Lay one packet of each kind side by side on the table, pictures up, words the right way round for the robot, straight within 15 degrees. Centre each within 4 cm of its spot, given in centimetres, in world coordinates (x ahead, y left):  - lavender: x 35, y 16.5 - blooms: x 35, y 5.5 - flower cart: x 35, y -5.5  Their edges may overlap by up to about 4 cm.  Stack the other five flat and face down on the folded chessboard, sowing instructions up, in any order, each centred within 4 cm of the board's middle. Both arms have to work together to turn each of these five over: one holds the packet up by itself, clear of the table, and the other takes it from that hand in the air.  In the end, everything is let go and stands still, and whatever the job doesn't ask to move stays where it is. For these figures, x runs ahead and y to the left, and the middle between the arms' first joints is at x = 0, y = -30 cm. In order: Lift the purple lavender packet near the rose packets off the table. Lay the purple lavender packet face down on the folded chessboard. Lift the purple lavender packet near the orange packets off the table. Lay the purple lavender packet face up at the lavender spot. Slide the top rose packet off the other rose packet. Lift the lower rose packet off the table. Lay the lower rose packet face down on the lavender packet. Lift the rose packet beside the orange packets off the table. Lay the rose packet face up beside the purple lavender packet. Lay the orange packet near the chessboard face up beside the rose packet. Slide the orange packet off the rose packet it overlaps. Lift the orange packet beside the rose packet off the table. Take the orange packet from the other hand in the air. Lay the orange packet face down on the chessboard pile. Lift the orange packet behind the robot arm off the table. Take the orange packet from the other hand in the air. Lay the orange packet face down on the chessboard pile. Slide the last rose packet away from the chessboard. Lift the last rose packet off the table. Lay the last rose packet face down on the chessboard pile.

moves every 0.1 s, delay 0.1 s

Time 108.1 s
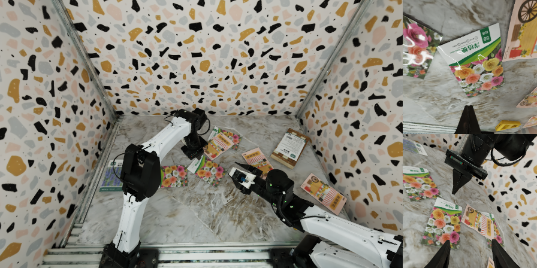C550 R534656336435528570548444567050 L501672357521598494578487561000

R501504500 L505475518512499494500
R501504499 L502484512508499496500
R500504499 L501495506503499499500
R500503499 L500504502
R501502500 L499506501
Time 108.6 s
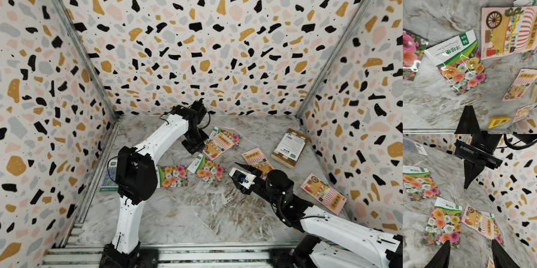C550 R534656336435528570548444567050 L503664362527596506577475559000

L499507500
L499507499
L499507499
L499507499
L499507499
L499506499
